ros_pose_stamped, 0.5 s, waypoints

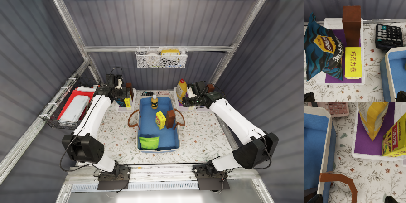R 395 -202 237, 57 5 -82, 9 -100 0, 66. L 459 269 281, 71 -2 -71, -3 -100 0, 88. Camera -50 61 797, 63 -1 -77, -2 -100 -1
right_pose: {position: {x: 0.3948, y: -0.2020, z: 0.2366}, orientation: {x: -0.952, y: -0.042, z: -0.303, w: 0.015}}
right_gripper: {position: 0.0660}
left_pose: {position: {x: 0.4589, y: 0.2693, z: 0.2810}, orientation: {x: 0.923, y: -0.014, z: 0.384, w: 0.007}}
left_gripper: {position: 0.0879}

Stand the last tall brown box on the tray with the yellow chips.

right_pose: {position: {x: 0.2987, y: -0.0867, z: 0.2357}, orientation: {x: -0.954, y: -0.083, z: -0.286, w: 0.028}}
right_gripper: {position: 0.0661}
left_pose: {position: {x: 0.4589, y: 0.2693, z: 0.2811}, orientation: {x: 0.923, y: -0.014, z: 0.384, w: 0.007}}
left_gripper: {position: 0.0886}
